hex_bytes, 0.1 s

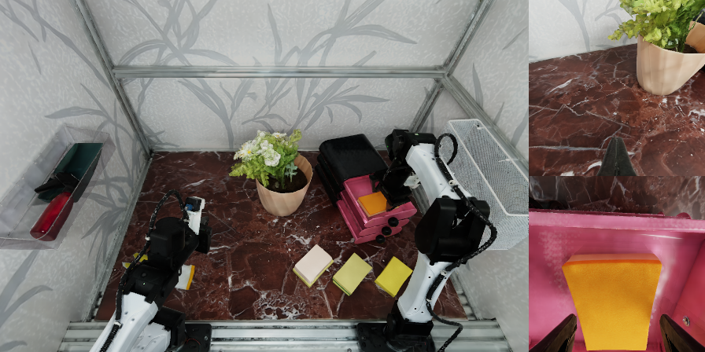R 381 716 499, -2 100 -1, 30 -1 -95, 75. L -168 675 394, 27 43 86, 95 -1 -30, 0. Camera 882, 0 77 64, 100 0 0

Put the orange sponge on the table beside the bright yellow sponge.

8017FE826800800800369800800800800800800FFF
